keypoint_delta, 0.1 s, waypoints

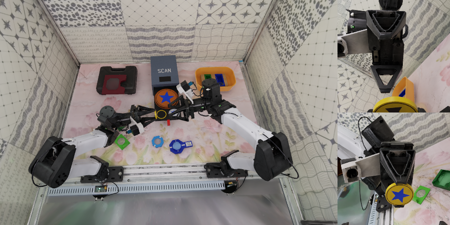R 14 672 390, -98 14 -14, -6 50 86, 76. L -67 697 382, 99 -9 15, 15 85 -51, 40. Camera 941, 0 87 49, 100 0 0

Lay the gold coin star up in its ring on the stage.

R500499500500497497500501505 L497492499500482505497490496
